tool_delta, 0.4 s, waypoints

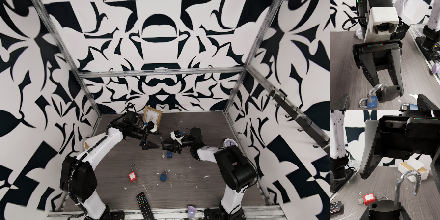R -18 659 364, -99 0 -17, -17 -2 99, 31. L -50 623 378, 92 38 -11, -11 -4 -99, 83. Camera 877, -1 72 70, 100 2 0

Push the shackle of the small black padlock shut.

R490501500501500504469 L508498512499502500501
